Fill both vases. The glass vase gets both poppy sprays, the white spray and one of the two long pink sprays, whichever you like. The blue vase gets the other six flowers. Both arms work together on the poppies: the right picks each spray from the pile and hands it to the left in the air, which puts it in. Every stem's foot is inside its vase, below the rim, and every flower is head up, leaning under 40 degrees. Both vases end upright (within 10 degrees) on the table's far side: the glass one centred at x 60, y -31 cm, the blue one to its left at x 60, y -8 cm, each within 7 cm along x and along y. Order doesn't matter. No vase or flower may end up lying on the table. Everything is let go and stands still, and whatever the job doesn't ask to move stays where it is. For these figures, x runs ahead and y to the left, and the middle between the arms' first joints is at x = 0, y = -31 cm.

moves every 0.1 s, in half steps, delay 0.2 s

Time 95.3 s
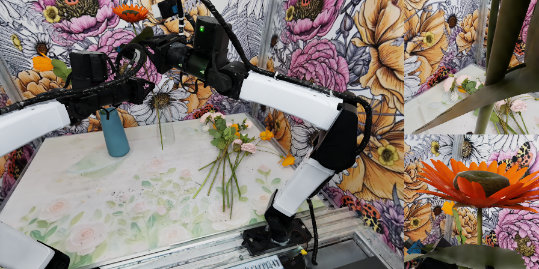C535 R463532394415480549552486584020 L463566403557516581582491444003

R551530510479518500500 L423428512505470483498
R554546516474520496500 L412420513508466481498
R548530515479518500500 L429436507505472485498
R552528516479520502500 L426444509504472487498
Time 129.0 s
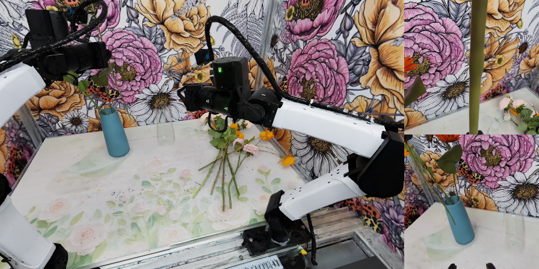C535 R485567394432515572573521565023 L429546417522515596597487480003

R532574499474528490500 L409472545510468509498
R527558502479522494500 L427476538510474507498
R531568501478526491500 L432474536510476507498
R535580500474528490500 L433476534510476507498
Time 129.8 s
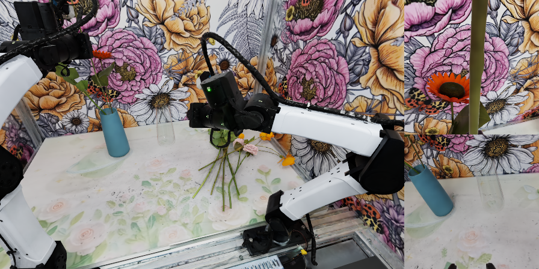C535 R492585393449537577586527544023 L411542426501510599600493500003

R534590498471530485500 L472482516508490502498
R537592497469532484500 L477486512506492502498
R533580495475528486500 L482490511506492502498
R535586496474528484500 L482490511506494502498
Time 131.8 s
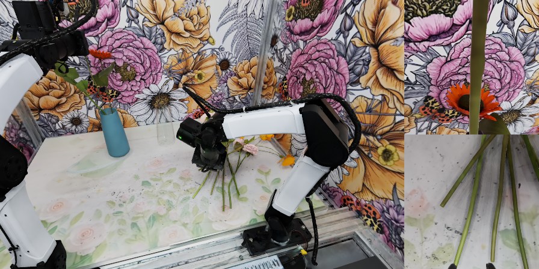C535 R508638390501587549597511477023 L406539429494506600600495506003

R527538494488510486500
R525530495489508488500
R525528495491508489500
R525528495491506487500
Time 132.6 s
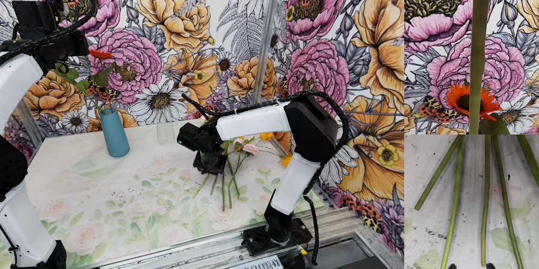C535 R511645389508591541596505471023 L406539429494506600600494506003

R518514495497502491500
R518512495497502491500
R518512495497502491500
R516510495497502491500
R516508496496502492500
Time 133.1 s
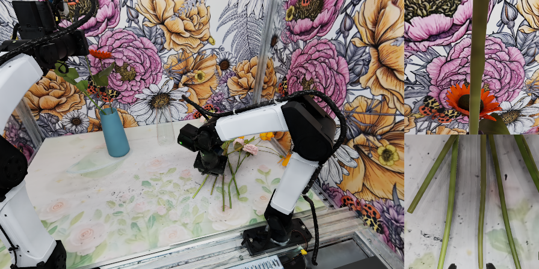C535 R511646389509591540595503470023 L406539429494506600600494506003

R513504498497502495500
R509500499
R504500499
hold
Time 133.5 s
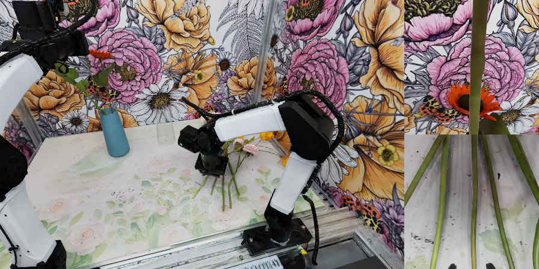C535 R513647389512591538595500469023 L406539429494506600600494506003

hold
hold
R498504508502498501493 L503500499502500501498
R495510515503498503493 L503498499504500501498
R494520525 L506508500506500502498
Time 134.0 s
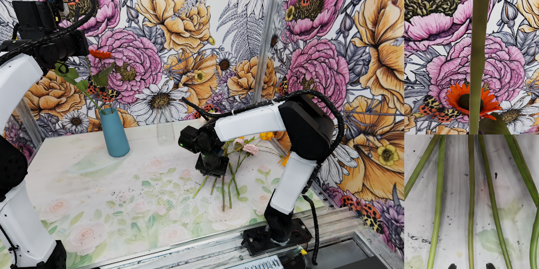C535 R514647389513592538595499469022 L406540429494507600600494506003

R494528534505498504500 L510516501508500500498
R494530534505496504500 L511532505508500500498
R494530532505496504500 L508538507508500500498
R491528531505496506500 L509546513508500500498
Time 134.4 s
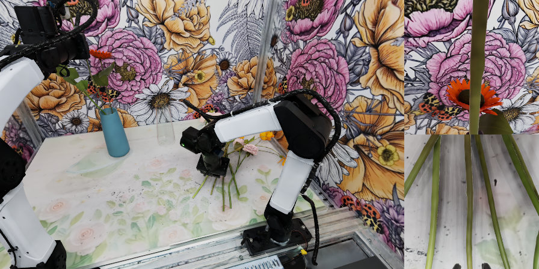C535 R515651391514591538594499467017 L406543429494507600600494506003

R489530528505496506500 L507548517506500500498
R490532526505496506500 L507552523506500502498
R490536524503494505500 L507554525504500501498
R491532522503496505500 L507562531500500500498
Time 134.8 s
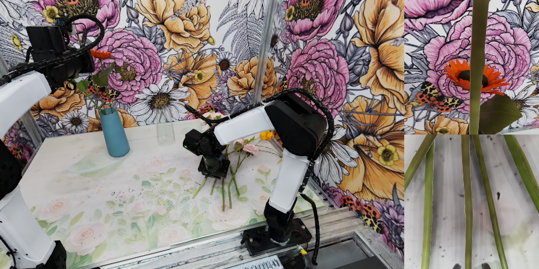C535 R516656394514591538594499467017 L406554431494509599600494507003

R492530520503496505500 L507570538496500501498
R489518515503496505500 L508558536
R490512512503496505500 L506578542492500500498
R491510508501496504500 L505596545487500500498
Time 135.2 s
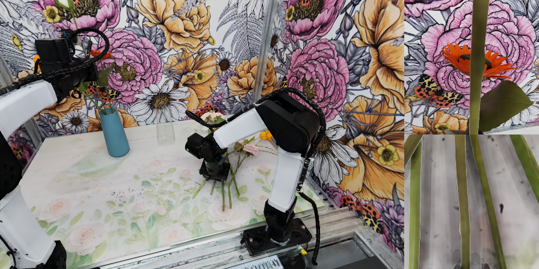C535 R517661397515591538594498467017 L406561434494509599600494507003

R492508506 L506586542488500498498
R492506504 L504594543485500500498
R491504503 L502598542484500499498
R491502503 L502584534488500498498
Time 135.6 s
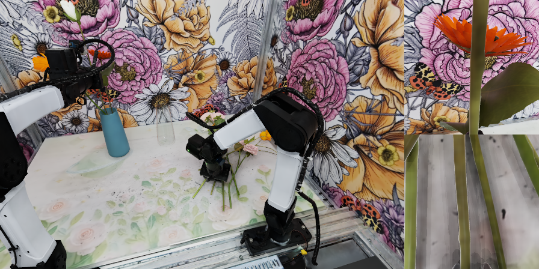C535 R518663397515591539594499467017 L405571438493514599600495507003

R491502503 L500594534484500499498
R491502503 L501600532482500499498
R491502503 L502582528486500498498
R493502502 L502584526486500498498
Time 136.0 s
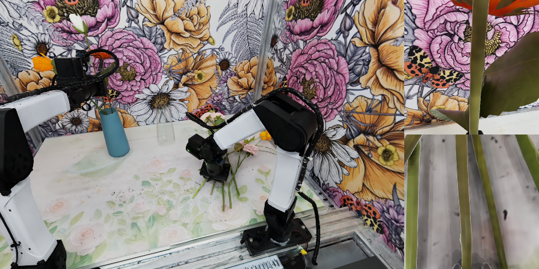C535 R517663397514591539595499467017 L405580441493520598600495508003

R496502501 L502582521486500498498
L500578521488500498498
L501568517488500498498
L501566517490500499498
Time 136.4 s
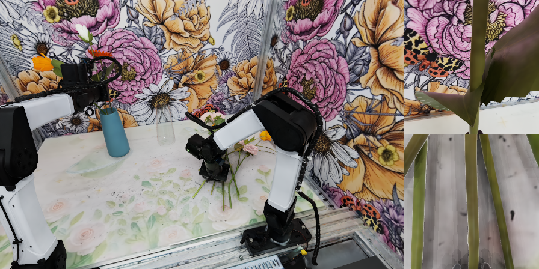C535 R516663398513591539595500468017 L405588444493525597600494508003

L500560515490500499498
L500562515490500499498
L500562515490500499498
L500562513490500499498
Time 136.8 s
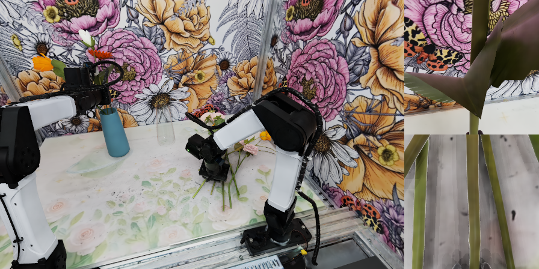C535 R516663398513591539595500468017 L405592444494528596599494508003

L500562513490500499498
L498562512490500499498
L498558512490500499498
L498554512490500499498
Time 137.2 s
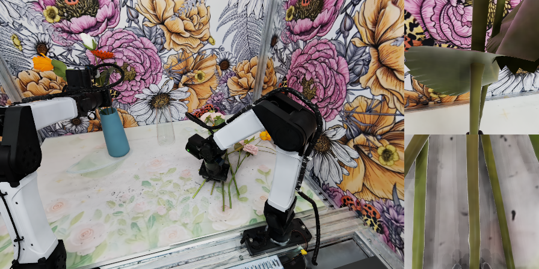C535 R516663398513591539595500468017 L405594445494530595599494508003

L499550510492500500498
L499546510492500500498
L499544510492500500498
L499544510492500500498
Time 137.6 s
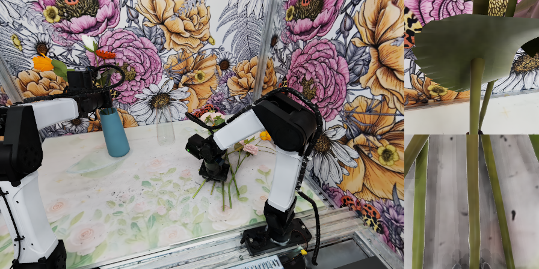C535 R516663398513591539595500468017 L405596445494531595599494509003

L500540508494500500498
L499526502
L500510500
L501508498
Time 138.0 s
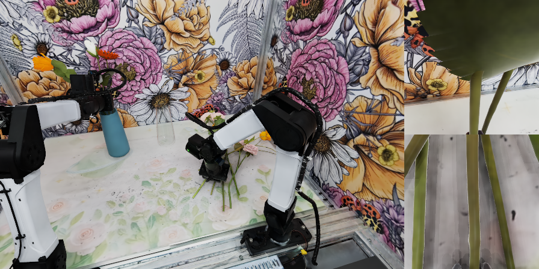C535 R516663398513591539595500468017 L405600446494533594599494509003

L501508498
L501508498
L501508498
L501508498
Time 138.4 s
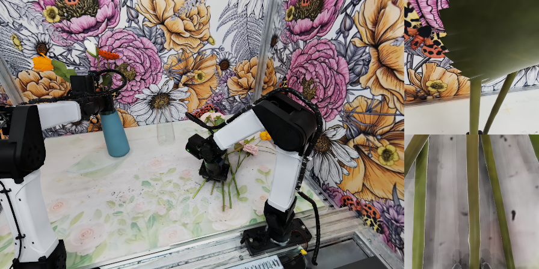C535 R516663398513591539595500468017 L405600447493532594599494509003

L501508498
L501506498
L501506498
L499506497
L499506497
R500500500501500498483 L501506498
R500500500501500498483 L499506497
R500498500501500498495 L501506498
L499506497
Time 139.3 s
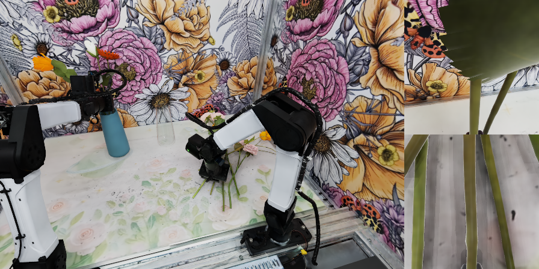C535 R516663398513591539595500468005 L405600447494532594599494509003

L501506498
L501506498
L501506498
L501506498
L501506498
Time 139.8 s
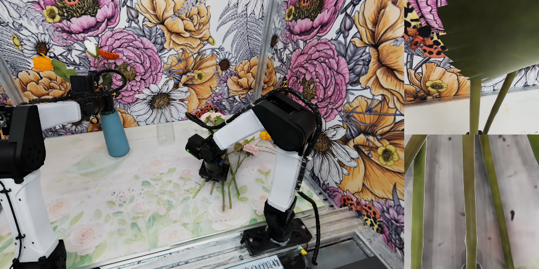C535 R516663398513591538595500468005 L405600447494532594599494509003

L501504498
L501506498
L501506498
L501506498
L501504498
L501504498
L501504498
L501504498
L499504497
R500498494499502502496 L499504497498500499522
R500498485498504499496 L501504498498500499522
R501496469496508499496 L500500500500500500516
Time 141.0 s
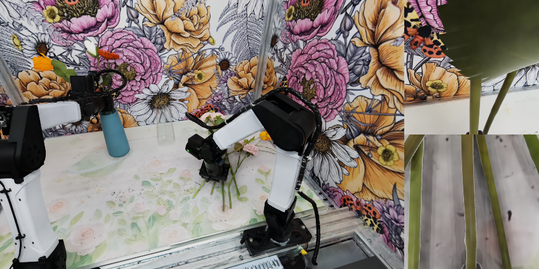C535 R517663398514591538595499468005 L405601446494533594599494509005

R500492454494510498496 L498464512512500502500
R496488438494510498496 L498444512518500501500
R494484431492510498496 L500442506518500501500
R490480430494506500496 L500436494516500501500
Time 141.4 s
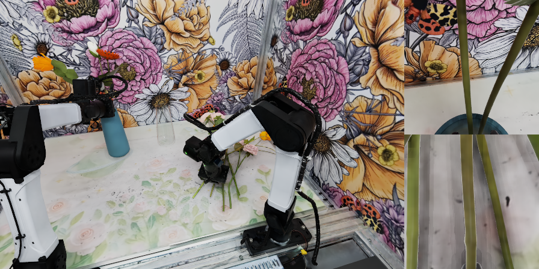C535 R516663394516591538594498466005 L405608444494542591599495509023

R485480435495502503496 L501430482516500501500
R477480445500496506496 L504418459516502501500
R468480455501490509496 L506408441516502501500
R471482464505490512496 L512400426516504501500
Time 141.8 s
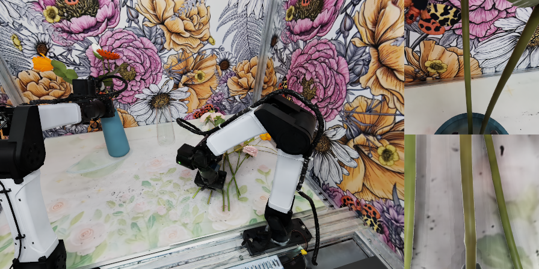C535 R513661385517592536594495467005 L405608443494542591599495509023

R478484468505490512496 L518400422516508501500
R486486479505494512496 L516422440515508500500
R504492480503502509496 L530434442515514500521
R519498479502510507496 L542442440514520502521
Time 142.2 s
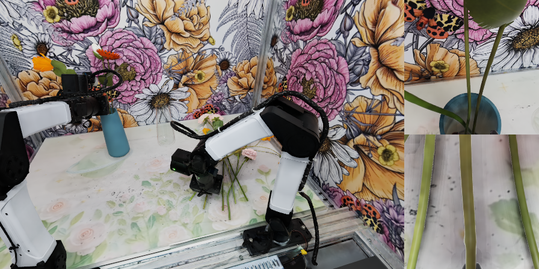C535 R508659379511591539596500473005 L406598432495539592599494508023

R529502475502512507496 L548446433512522502511
R530500478501514509496 L559432430516528501500
R533498481501516509496 L567422433521532500500
R533498483501516509496 L576426431521536500500
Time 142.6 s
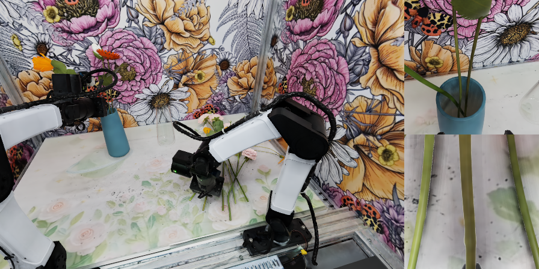C535 R509658377508591540596504471005 L409595423500538592600493502044

R528502485500514506496 L560442447516528501500
R526502489502508507496 L561446445516528501500
R523500494505506510496 L564446442516530501500
R520498498507502513496 L570444429516534501500
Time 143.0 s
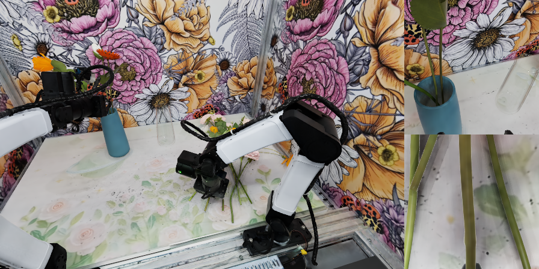C535 R511657376506591541593509466005 L417588414513533593599492489044

R515498500505502510496 L557444444516528501500
R508496507509500513496 L558442442518528501500
R503494511510496516496 L561446439516528501500
R504492516513494519496 L570448429516532501500
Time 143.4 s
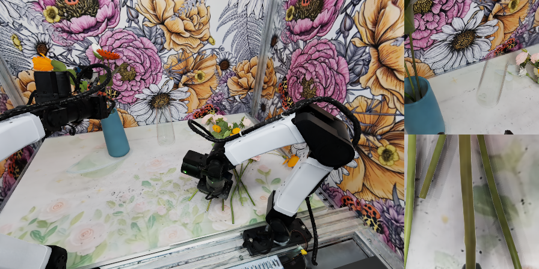C535 R513656375502590543593514465005 L425583406525530592597492477044

R502492515510494514496 L555450444516526501500
R504492516513494512496 L554448441516526501500
R505494516513494512496 L556450440516528501500
R511492518514494515496 L566448428516532501500
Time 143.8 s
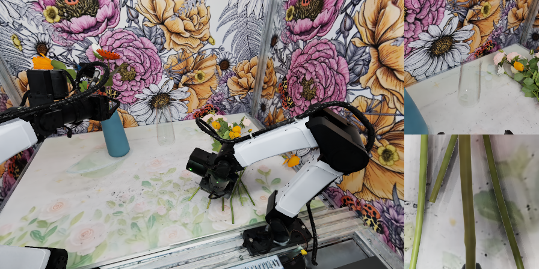C535 R513655377494589546592523468005 L433578397536527590593493465044

R507492517513494512496 L552452441517526499500
R507488517514496509496 L546452445517524499500
R508488515515496505496 L543456450515520498500
R514486515515498505496 L544458451515520500500
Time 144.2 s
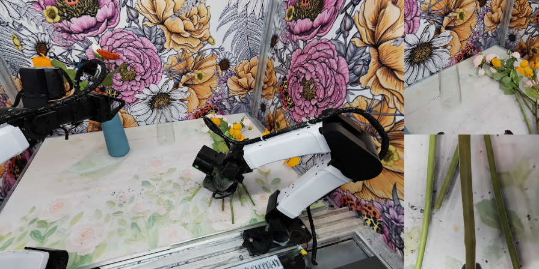C535 R514653378488586550591530471005 L440574389546523586589494454044

R515488513514498502496 L536458457515518500500
R515484513513500500496 L526456462517514499500
R514482510514500496496 L522456469517512499500
R514480509513502493496 L521454471517512499500
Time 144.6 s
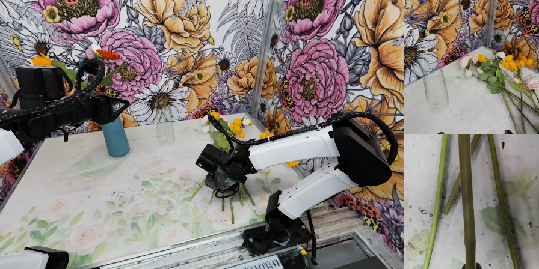C535 R514651380485583554590533473005 L445572384553522582585494447044

R512478508512502495496 L518456474517510499500
R502474507511500497496 L513458479515508498500
R492472504510498501496 L510458480515506498500
R488470505510498503496 L508458481515506498500
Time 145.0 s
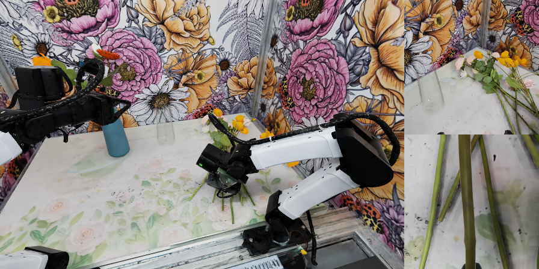C535 R517650381489582557592530473005 L447571382555521581583495445044

R488472505510500503496 L508456481517506499500
R492478504508500502496 L507456483517506499500
R495484503507500504496 L507456483518506497500
R499490504505502504496 L507458485515504498500
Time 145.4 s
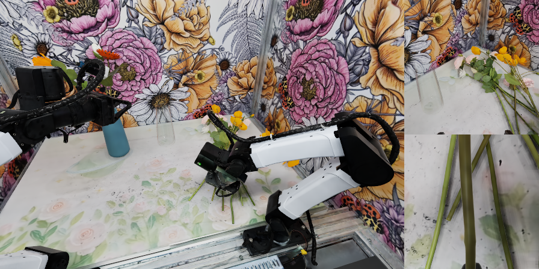C535 R515646381489580559592530476005 L448571382556522580583495444044

R499492504505502504496 L505466491513502498500
R497492503505502504496 L503474499509502499500
R497492503505500504496 L499486502
R497492503 L499494504
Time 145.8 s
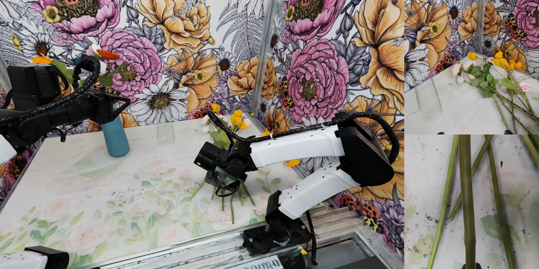C535 R515646381489580559592530476005 L448567380557517580581497442044

R497494503
R497496503 L499504504
L499506504
L499506504
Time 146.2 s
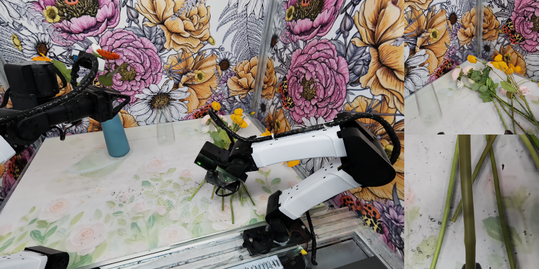C535 R515645381489579561592532476005 L449565380558515580581498441044

L499504502
L499504504
L499504502
hold
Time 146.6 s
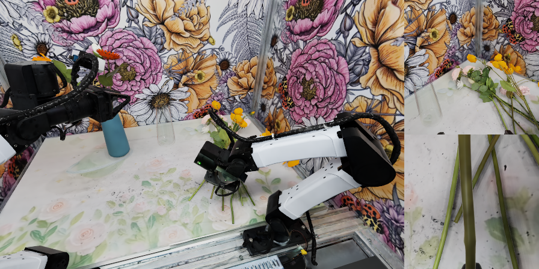C535 R515645381488578561591533476005 L449565380558515580581498441044

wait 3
R513494500502504492496
R525484499507508483496
R528458498516512476496
R525432499524514470496
R514408502533512466496
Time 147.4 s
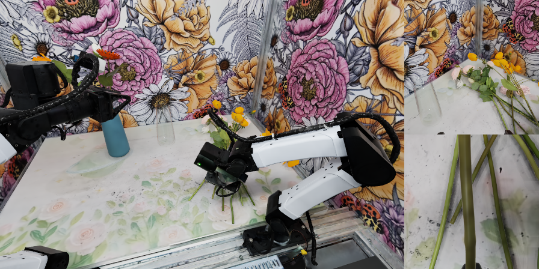C535 R516644381491578562593530476005 L449566380558515580581498441044

R513396504538510464496
R497400510539502468496
R481408515539494474496
R464424522540482485496
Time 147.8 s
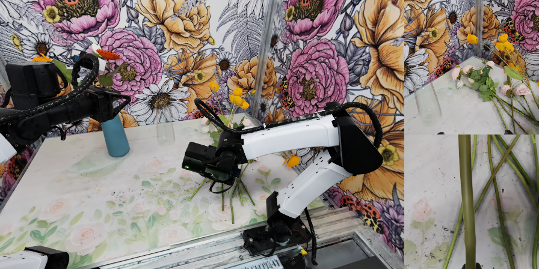C535 R513630380500568573595523479005 L449566380558515580581498441044

R448434526538474493496
R441444528537466497496
R436444531537462503496
R434448530537458503496
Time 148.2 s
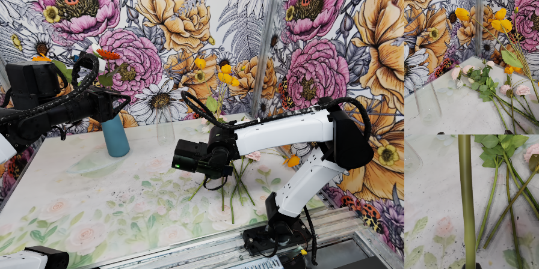C535 R506619383495554584597521492005 L449566380558515580581498441044

R430450529537456503496
R422444530538454505496
R417440531539452508496
R410434527539450510496
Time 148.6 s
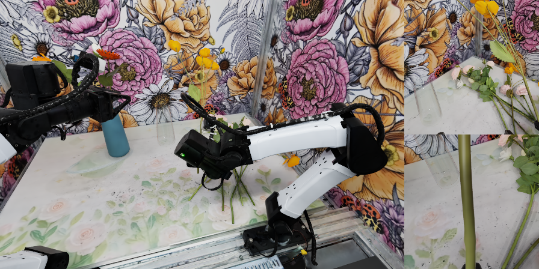C535 R498613386477540589596522515005 L449566380558515580581498441044

R406430521538446512496
R405426517539444516496
R405426515540442519496
R407432511540440519496
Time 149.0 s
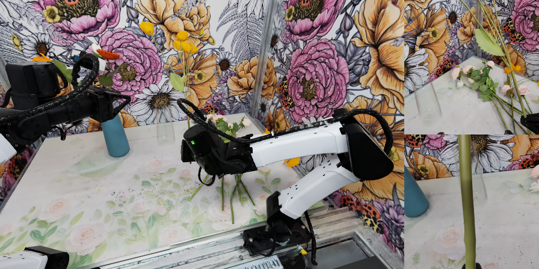C535 R488607392459525588591518537005 L449566380558515580581498441044

R408432507540440519496
R409432503542438519496
R412432500543436517496
R419438498541438517496
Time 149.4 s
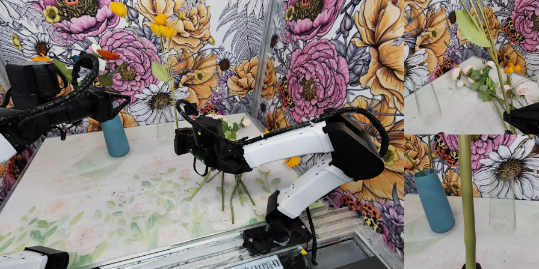C535 R478600397441509580580514558005 L449566380558515580581498441044

R426440494537444516496
R435438488533450516496
R443432489530458518496
R455432490526464516496
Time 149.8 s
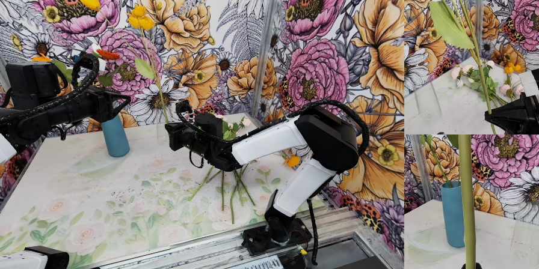C535 R469599401425499567566507574005 L449566380558516580581498441044

R463442493522470515496
R468452494519474512496
R473460494515478511496
R478466497512482510496
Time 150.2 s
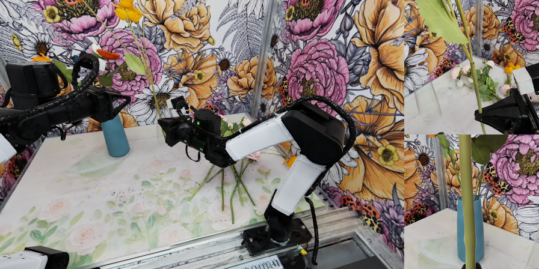C535 R463594401418491557557502582005 L449566380558516580581498441044

R481468500510486509496
R482470505510488509496
R483472501508488509496
R486472498508490509496
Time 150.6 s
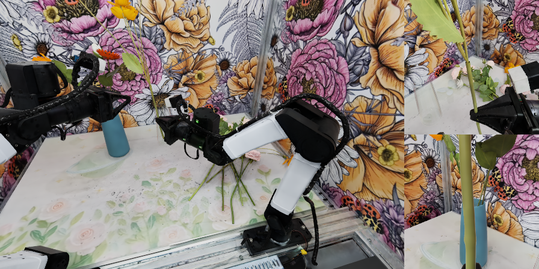C535 R462593402416490554554501584005 L449566380558516580581498441044

R487470494508490509496
R487470494508490509496
R488470492508490509496
R488472492508490509496
R492476493506490508496
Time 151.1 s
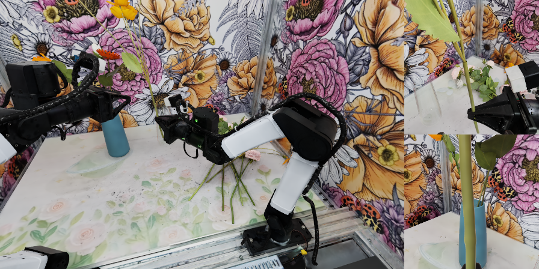C535 R461593403416489554554500584005 L449566380558516580581498441044

R495484496505494506496
R497492497
R498498499
hold
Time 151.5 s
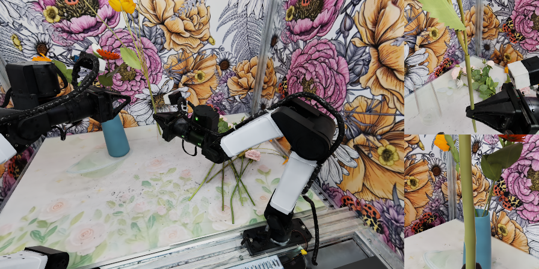C535 R460590402415484550551499586005 L449566380558516580581498441044

R500504500
R499504502
hold
hold
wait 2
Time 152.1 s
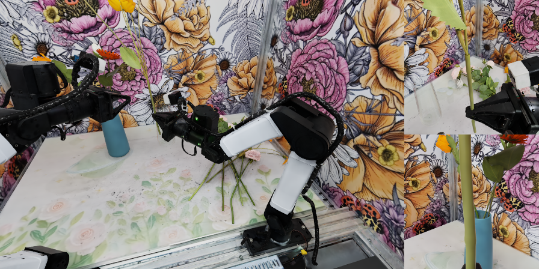C535 R459590402415484549550499587005 L449566380558516580581498441044

hold
L503496509501498496500
L507490519502498492500
L518488537504496489500
L529486555503498484500
L541490571501498484500
L546488575503498484500
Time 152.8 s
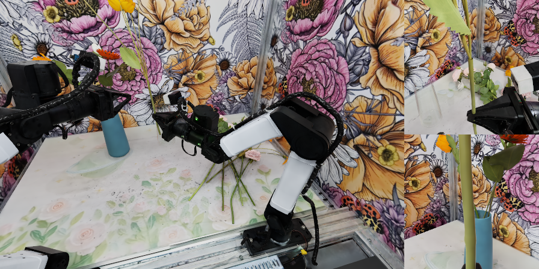C535 R459590402414484549550499587005 L449566382557514581582496442044

L536476553506498487500
L532472545509498490500
L530470539511500493500
L534476540508502494500
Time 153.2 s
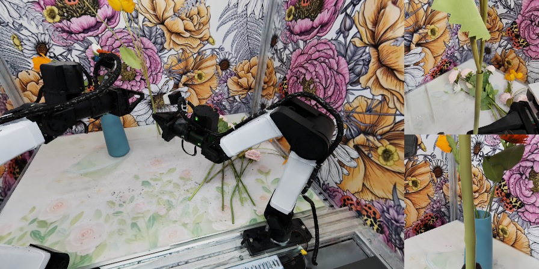C535 R459590402415484549550499587005 L455569392557515581582490444044

L528486532506502495500
L525490527504500495500
L525488522506500495500
L525484522506502495500
